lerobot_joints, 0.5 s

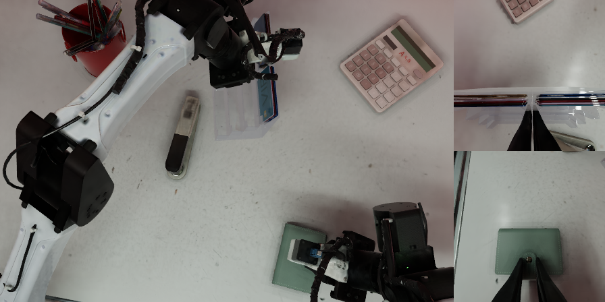R joints 20 80 29 -23 -33 -60, 185 -136 31, 2 60 -80, 100 -8 -4, 20. L joints -25 145 137 -66 18 49, 477 25 83, 10 -39 -92, -97 -23 -1, 2. Camera 158 -5 817, 23 6 -97, 18 -98 -1
{"right_j1.pos": 20.0, "right_j2.pos": 79.6, "right_j3.pos": 28.7, "right_j4.pos": -23.3, "right_j5.pos": -33.4, "right_j6.pos": -60.4, "right_grip.pos": 23, "left_j1.pos": -25.3, "left_j2.pos": 144.7, "left_j3.pos": 137.0, "left_j4.pos": -66.3, "left_j5.pos": 18.0, "left_j6.pos": 49.4, "left_grip.pos": 2}

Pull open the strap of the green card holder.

{"right_j1.pos": 18.1, "right_j2.pos": 76.6, "right_j3.pos": 25.4, "right_j4.pos": -23.0, "right_j5.pos": -36.2, "right_j6.pos": -63.8, "right_grip.pos": 0, "left_j1.pos": -26.1, "left_j2.pos": 141.3, "left_j3.pos": 133.2, "left_j4.pos": -65.9, "left_j5.pos": 17.9, "left_j6.pos": 48.8, "left_grip.pos": 0}
